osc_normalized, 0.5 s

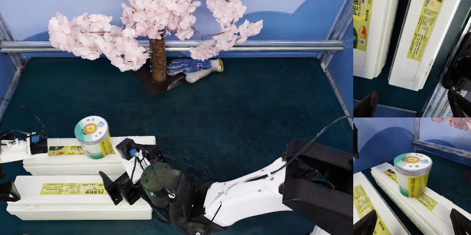R 217 121 151, 69 68 -23, 71 -71 2, 96. L 174 350 163, 4 -16 -99, -95 -31 1, 97. Camera -127 -5 739, 63 -1 -78, -1 -100 0

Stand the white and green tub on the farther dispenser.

[0.001, -0.003, 0.003, 0.001, 0.002, -0.005, -0.99, 0.000, 0.000, 0.000, 0.000, 0.000, 0.000, -1.00]
